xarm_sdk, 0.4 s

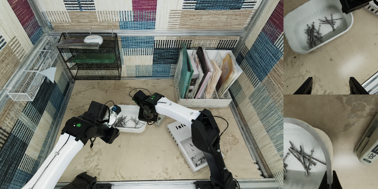R 349 23 75, 22 8 -97, -16 -98 -12, 5. L 218 190 203, 37 -29 -89, -61 -80 1, 59. Camera -112 62 886, 62 -2 -78, -2 -100 0
right.set_servo_cartesian([348.8, 23.3, 75.3, -173.2, -11.6, -10.9])
right.set_gripper_position(44)
left.set_servo_cartesian([217.5, 190.3, 202.8, 179.4, -27.7, -37.0])
left.set_gripper_position(546)

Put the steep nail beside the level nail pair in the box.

right.set_servo_cartesian([355.9, 29.9, 46.4, -172.0, -13.5, -12.4])
right.set_gripper_position(0)
left.set_servo_cartesian([217.5, 190.4, 202.8, 179.3, -27.6, -36.9])
left.set_gripper_position(559)
